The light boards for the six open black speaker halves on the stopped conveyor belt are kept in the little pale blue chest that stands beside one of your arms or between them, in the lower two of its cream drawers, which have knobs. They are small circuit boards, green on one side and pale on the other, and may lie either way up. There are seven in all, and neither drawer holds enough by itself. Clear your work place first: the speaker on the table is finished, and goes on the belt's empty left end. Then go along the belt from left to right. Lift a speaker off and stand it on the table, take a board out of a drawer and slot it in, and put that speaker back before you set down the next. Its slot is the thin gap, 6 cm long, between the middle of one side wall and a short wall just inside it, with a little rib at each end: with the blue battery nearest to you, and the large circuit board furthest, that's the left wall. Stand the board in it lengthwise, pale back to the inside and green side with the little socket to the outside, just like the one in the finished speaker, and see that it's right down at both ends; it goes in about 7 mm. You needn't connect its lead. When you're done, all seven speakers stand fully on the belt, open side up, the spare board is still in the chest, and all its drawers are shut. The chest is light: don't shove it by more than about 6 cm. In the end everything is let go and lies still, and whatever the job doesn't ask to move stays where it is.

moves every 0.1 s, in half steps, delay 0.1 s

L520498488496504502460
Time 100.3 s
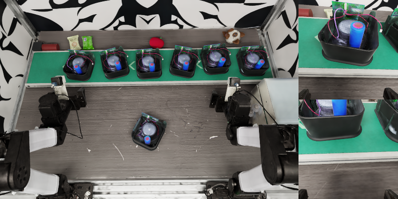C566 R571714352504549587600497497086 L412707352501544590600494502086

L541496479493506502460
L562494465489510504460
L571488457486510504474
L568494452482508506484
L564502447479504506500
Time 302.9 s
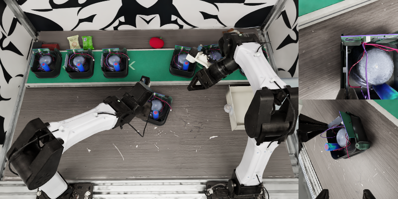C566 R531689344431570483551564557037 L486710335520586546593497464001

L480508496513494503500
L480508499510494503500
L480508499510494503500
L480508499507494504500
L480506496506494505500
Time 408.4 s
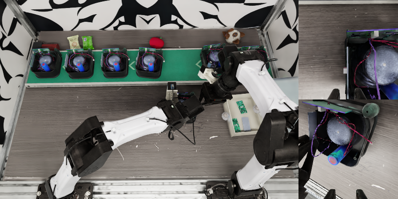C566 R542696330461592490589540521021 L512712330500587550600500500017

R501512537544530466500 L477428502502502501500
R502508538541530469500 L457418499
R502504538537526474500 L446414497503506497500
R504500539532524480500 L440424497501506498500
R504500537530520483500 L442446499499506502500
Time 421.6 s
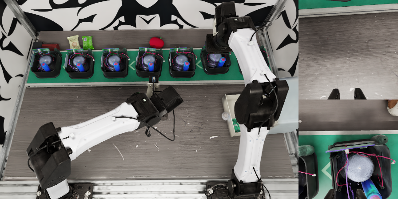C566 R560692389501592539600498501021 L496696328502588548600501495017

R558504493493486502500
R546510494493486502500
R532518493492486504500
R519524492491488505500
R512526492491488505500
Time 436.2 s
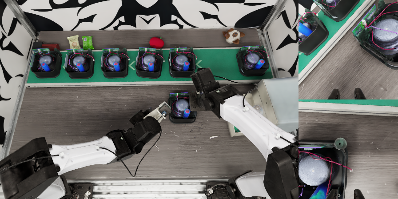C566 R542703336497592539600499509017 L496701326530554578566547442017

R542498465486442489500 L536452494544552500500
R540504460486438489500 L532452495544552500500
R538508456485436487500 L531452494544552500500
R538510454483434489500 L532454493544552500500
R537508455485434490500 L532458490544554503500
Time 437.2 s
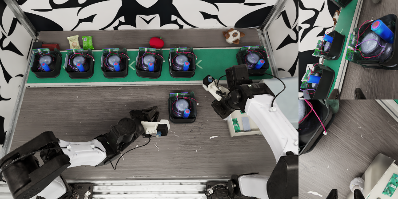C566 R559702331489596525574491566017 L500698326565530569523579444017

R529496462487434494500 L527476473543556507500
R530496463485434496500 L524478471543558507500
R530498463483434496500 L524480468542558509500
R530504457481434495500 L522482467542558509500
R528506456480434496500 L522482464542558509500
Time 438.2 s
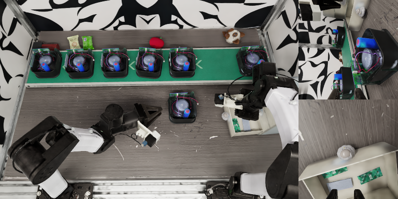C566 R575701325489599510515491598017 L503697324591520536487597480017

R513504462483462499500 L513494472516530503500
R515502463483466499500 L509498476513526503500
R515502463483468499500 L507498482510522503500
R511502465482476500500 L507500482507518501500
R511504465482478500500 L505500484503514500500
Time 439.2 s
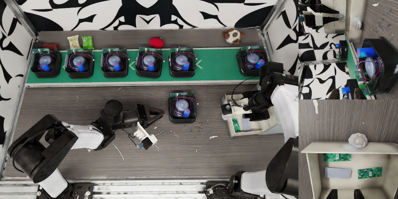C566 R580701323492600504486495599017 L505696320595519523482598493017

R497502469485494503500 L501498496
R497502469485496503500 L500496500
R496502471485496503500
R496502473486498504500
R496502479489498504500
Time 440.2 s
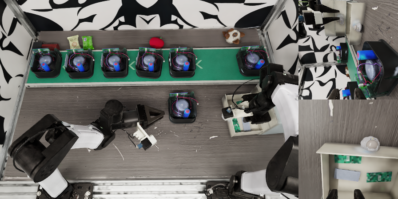C566 R580701319491600497483502599017 L505696320596519521482598494017

hold
R499512502
R500522503
R497544503
R497562500
R497554500
R499548507
R500542510
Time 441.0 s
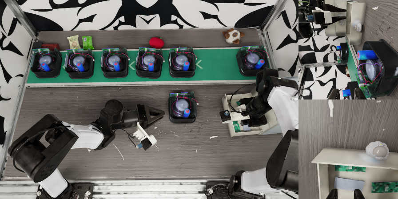C566 R580708318490599495483503598017 L505696320596518521482598494017

R498544506
R497536503
R499530504
R497528503
R497530500
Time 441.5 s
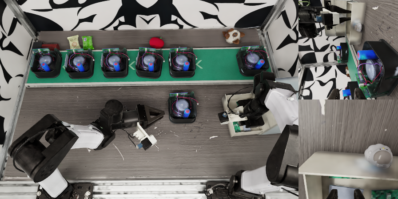C566 R580713319490599497483502599017 L505696320596518521482598494017

R497530497
R497526497
R497524497
R497524497
R497522497
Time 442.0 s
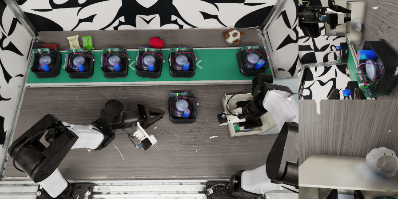C566 R580717320491600497483501599017 L505696320596519521482598494017

R497518497
R497512497
R497510495
R497510495
R497510495
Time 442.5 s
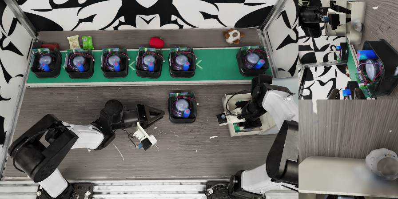C566 R580718320491600498483501599017 L505696320596519521482598494017

R497508495
R497506497
hold
hold
hold
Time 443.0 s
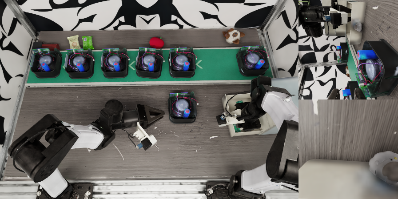C566 R580719319491600497484501599017 L505696320596519521482598494017

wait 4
R498502499
R498506499
R500510500
R499512502
R500512503
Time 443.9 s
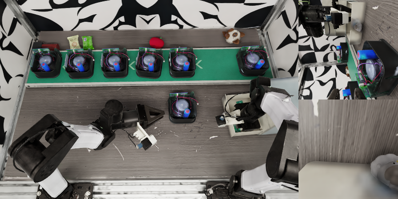C566 R579720319491600497484501599017 L505696320596519521482598494017

R500512503
R500508503
R500504503
R500502503
hold
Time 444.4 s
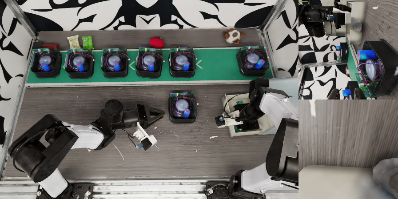C566 R579722319491600497484501599017 L505696320596519521482598494017

hold
hold
hold
R499500502500502500488
R499500502500502500488
hold
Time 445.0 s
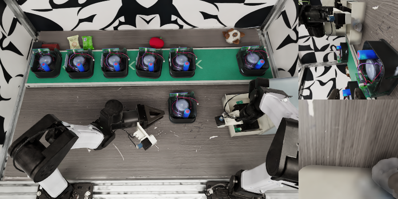C566 R579722319491600497484501599007 L505696320596519521482598494017

hold
hold
hold
R500500500500500500506
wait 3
R502488501 L522500495500508500500
R502476501 L543500489501514498500
R502458501 L571504480501524498500
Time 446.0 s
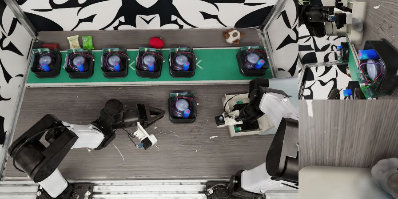C566 R579722319491600497485501599005 L506694321596517521483598495017

R503444503 L585518469499530502500
R503436503 L584522463499534502500
R498422499503498500500 L575522466497532503500
R492414494502496501500 L568522465497530503500
R468414489502488504500 L543524470496522505500
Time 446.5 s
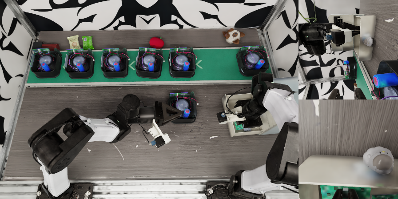C566 R579714320491600497484501599005 L522693319599514507486599501017

R444422483501480506500 L522526474495514506500
R442440479499480507500 L506528477495510506500
R435448478499480507500 L504526480495508506500
R431450480501480508500 L504526483495506506500
R429450483502480510500 L503526484495506506500
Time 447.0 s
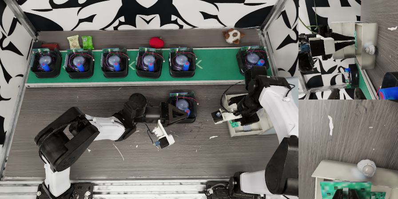C566 R569704319489599496472501596005 L525693317599513501487599502017

R426446486504480511500 L502524488495504506500
R425446485507480511500 L500516490496504505500
R426448486505480509500 L501508493
R430450484505482509500 L501504496
R440452487505486509500
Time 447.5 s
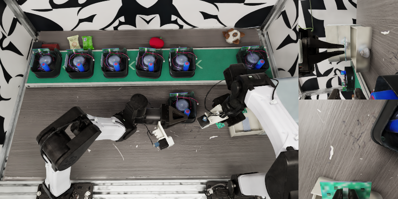C566 R553698316485599494455498589005 L525696316599516499484599500017

R448456488505488509500
R456460490504490508500
R467464493504492508500
R473466496505494507500
R477470494503496505500
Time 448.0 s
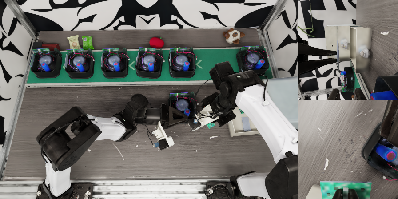C566 R544694315482598493447496585005 L526696316599516499484599500017

R478472495503496505500
R480474496503496505500
R481474498503496505500
R481474498503496505500
R484476497503498505500
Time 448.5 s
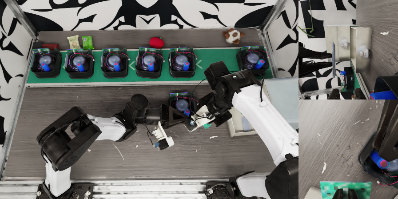C566 R540692314481598493443495582005 L526696316599516499484599500017

R490480500
R496482499
R497482500
R497482500
R497482500
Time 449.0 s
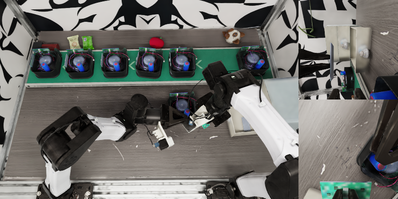C566 R539691313480598493443494582005 L526696316599516499484599500017

R497484500
R498490499
R500492500
R500494500
hold
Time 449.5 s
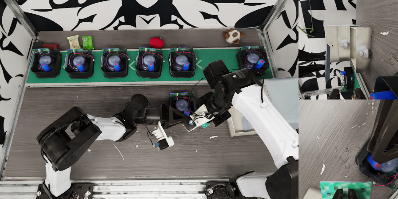C566 R538689313479598494443493582005 L526696316599516499484599500017

hold
hold
hold
L502488501501498498507
L502476501501498498507
L505458504503498497500
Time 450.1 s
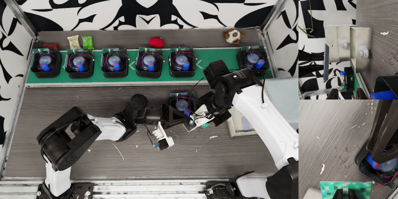C566 R538689313479598494443493582005 L526696316599516499484599500021

L506440508504496495500
L511434509505496494500
L514434509506496492500
L518452507504496495500
L519468508501496496500
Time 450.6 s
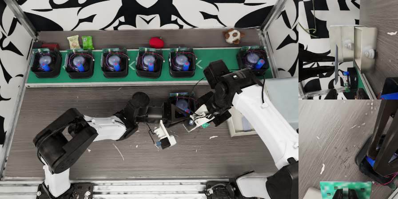C566 R538689313479598494443493582005 L527692316599516499484599501023

L521474506501494496500
L521478509500494497500
L519486508
L517492511
L517498511
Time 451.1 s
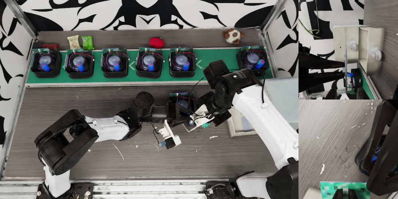C566 R538689313479598494443493582005 L531689315599514499486599502023

L517504511
L514500509
L508496509
L504494508
L502494510
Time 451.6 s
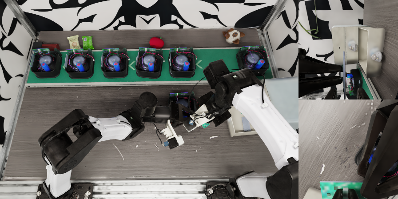C566 R538689313479598494443493582005 L533690316599515500485599502023

L502494510
L502494510
L502494507
L501498506
hold
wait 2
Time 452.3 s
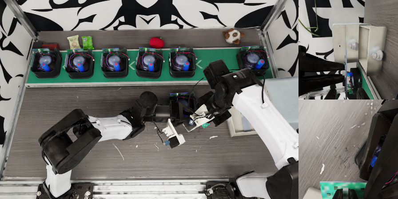C566 R538689314479598494443493582005 L534689317599515501485599501023

L501498498501502498477
L500498500501502498477
L500498497501502498492
L500498497
hold
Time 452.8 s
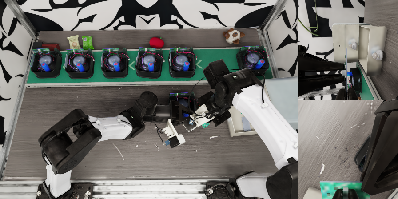C566 R538689314479598494443493582005 L534689317599515501485599500001

hold
hold
hold
hold
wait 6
R500500500500500500514
